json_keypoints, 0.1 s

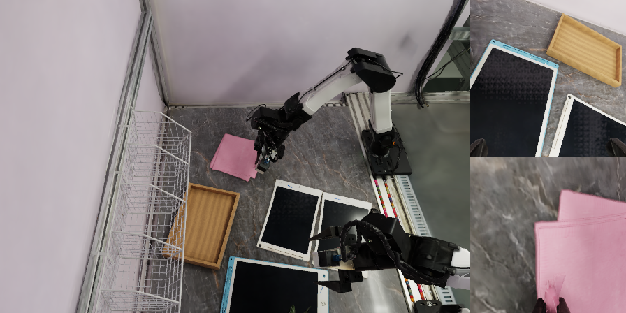R 421 -265 16, 40 14 -90, 88 -34 34, 9. L 320 161 202, 77 -18 -62, 5 -94 33, 90. Camera 520 483 1023, -1 -61 -79, -100 2 0
{"right": {"points": [373.0, -281.3, 124.4, 408.6, -259.6, 11.0, 434.2, -269.4, 20.9]}, "left": {"points": [228.2, 182.4, 275.9, 322.6, 109.2, 220.0, 317.6, 212.7, 183.7]}}

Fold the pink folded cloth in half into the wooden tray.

{"right": {"points": [375.4, -281.9, 153.7, 409.8, -262.6, 40.0, 427.6, -269.3, 46.0]}}
